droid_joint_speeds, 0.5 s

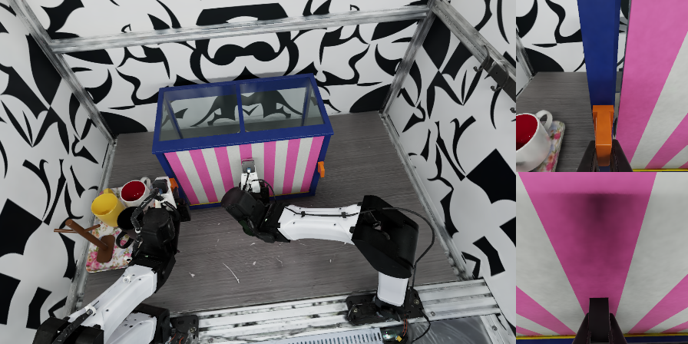R joints 59 108 69 2 53 30, 359 30 174, 93 1 -37, 1 -100 0, 14. L joints -18 62 17 32 -18 -3, 342 250 181, 97 1 -22, 1 -100 -2, 10. Camera -93 30 889, 56 -4 -83, -10 -99 -3

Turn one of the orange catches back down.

[0.00, 0.00, 0.00, 0.00, 0.00, 0.00, 1.00, 0.22, -0.01, -0.09, 0.23, 0.56, -1.12, 1.00]
